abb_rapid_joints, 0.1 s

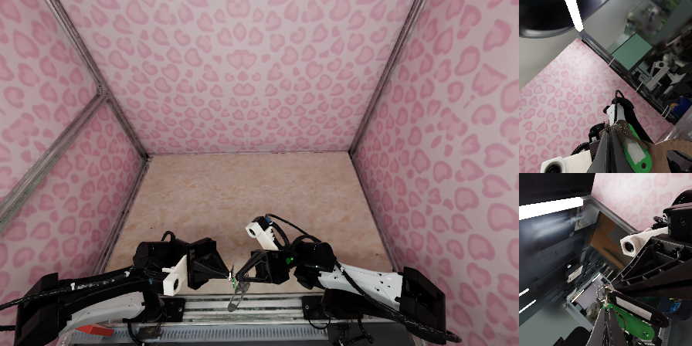R joints 61 57 24 74 -49 90, 11 -23 375, -43 79 43, 32 58 -75, 1. L joints -60 58 27 73 51 17, 16 17 383, -43 -80 42, -71 1 -70, 2. Camera -118 -65 885, 64 0 -77, -1 -100 -1
T_ROB_R: MoveAbsJ [60.9,57.0,24.5,74.4,-49.2,90.4], vmax, fine, tool0;
T_ROB_R: g_MoveTo 1.5;
T_ROB_L: MoveAbsJ [-60.1,58.0,26.7,73.0,50.9,16.9], vmax, fine, tool0;
T_ROB_L: g_MoveTo 1.8;

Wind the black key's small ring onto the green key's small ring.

T_ROB_R: MoveAbsJ [61.6,57.6,24.5,74.0,-48.6,91.1], vmax, fine, tool0;
T_ROB_R: g_MoveTo 0.0;
T_ROB_L: MoveAbsJ [-61.0,58.6,26.9,74.4,50.6,17.2], vmax, fine, tool0;
T_ROB_L: g_MoveTo 0.0;
